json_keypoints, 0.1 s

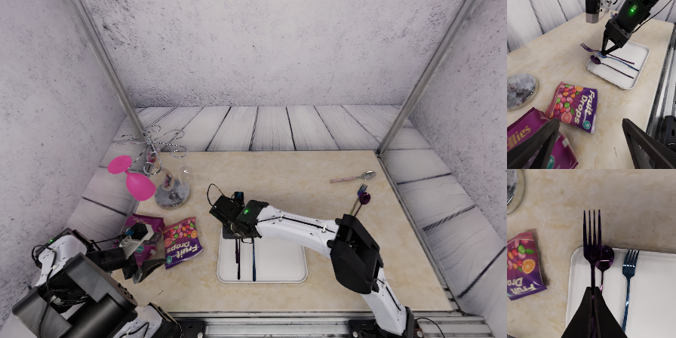R 293 127 81, 37 20 -91, 10 -98 -17, 4. L 199 355 151, 46 -68 -57, -82 -57 0, 83. Camera -60 63 800, 66 0 -75, 0 -100 -1
{"right": {"points": [249.3, 102.6, 189.7, 292.1, 138.5, 82.8, 294.5, 114.6, 78.5]}, "left": {"points": [143.0, 436.1, 219.5, 156.0, 325.7, 150.9, 241.1, 384.3, 150.5]}}

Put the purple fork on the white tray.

{"right": {"points": [226.3, 126.8, 189.1, 273.8, 154.1, 81.9, 274.0, 134.3, 78.8]}, "left": {"points": [143.0, 436.0, 219.3, 155.5, 325.2, 150.8, 241.4, 384.4, 150.3]}}
